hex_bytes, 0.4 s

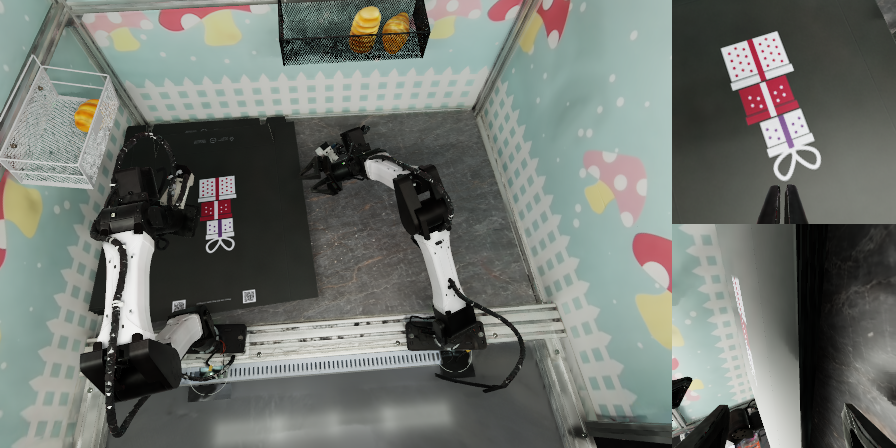R -70 902 599, -91 40 -12, 40 92 1, 72. L -332 766 411, 12 85 52, 98 -1 -21, 0. Camera 965, 1 89 46, 100 -1 0

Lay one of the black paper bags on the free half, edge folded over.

7FB80380080380E80438F800800800800800800FEE
